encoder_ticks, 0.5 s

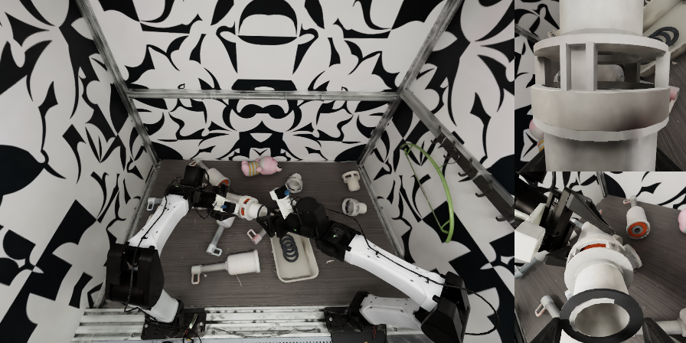R joints 46 72 57 -12 -8 15, 270 -1 254, 53 72 -46, 68 -68 -29, 63. L joints -10 92 74 -41 52 99, 343 109 207, 17 -83 -54, -77 24 -60, 71. Camera -91 66 900, 65 -5 -76, -3 -100 4
2567,2866,2691,1912,1958,2220,63,1933,3099,2892,1582,2636,3178,71

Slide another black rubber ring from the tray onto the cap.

2579,2926,2693,1998,1965,2245,53,1930,3100,2894,1576,2650,3180,57
